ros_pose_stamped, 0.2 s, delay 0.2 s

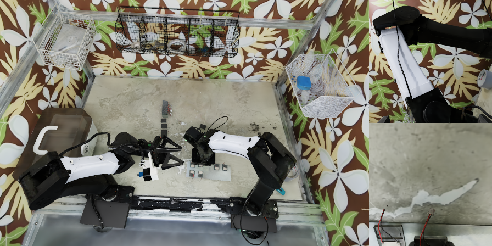R 173 -76 27, 2 3 -100, 0 -100 -3, 22. L 96 17 277, -16 -97 18, -28 -13 -95, 70. Camera -169 -16 926, 52 3 -85, 9 -100 2
right_pose: {position: {x: 0.1728, y: -0.0761, z: 0.0271}, orientation: {x: -1.000, y: 0.000, z: -0.010, w: 0.016}}
right_gripper: {position: 0.0217}
left_pose: {position: {x: 0.0965, y: 0.0174, z: 0.2769}, orientation: {x: 0.032, y: -0.641, z: 0.750, w: 0.159}}
left_gripper: {position: 0.0704}

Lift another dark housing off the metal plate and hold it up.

right_pose: {position: {x: 0.1851, y: -0.0388, z: 0.1572}, orientation: {x: -0.957, y: -0.112, z: -0.076, w: 0.255}}
right_gripper: {position: 0.0092}
left_pose: {position: {x: 0.1382, y: 0.0424, z: 0.2737}, orientation: {x: 0.086, y: -0.638, z: 0.758, w: 0.103}}
left_gripper: {position: 0.0710}
